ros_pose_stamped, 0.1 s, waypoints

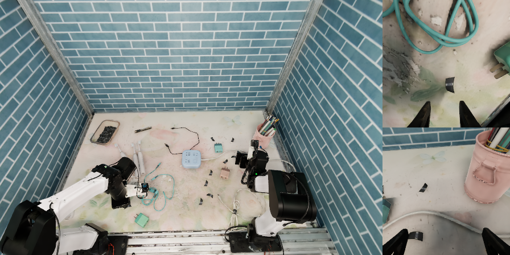R 377 -348 62, 88 -10 -47, -12 -99 -1, 92. L 160 234 45, -2 3 -100, -96 -29 1, 36. Camera -133 -47 881, 65 -2 -76, -3 -100 0
right_pose: {position: {x: 0.3772, y: -0.3479, z: 0.0623}, orientation: {x: 0.854, y: -0.052, z: 0.516, w: 0.026}}
right_gripper: {position: 0.0924}
left_pose: {position: {x: 0.1601, y: 0.2339, z: 0.0450}, orientation: {x: -0.803, y: 0.596, z: 0.018, w: 0.006}}
left_gripper: {position: 0.0363}

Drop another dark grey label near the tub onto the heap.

right_pose: {position: {x: 0.3773, y: -0.3479, z: 0.0626}, orientation: {x: 0.854, y: -0.052, z: 0.517, w: 0.026}}
left_pose: {position: {x: 0.1531, y: 0.2302, z: 0.0240}, orientation: {x: -0.817, y: 0.577, z: 0.009, w: 0.001}}
left_gripper: {position: 0.0362}
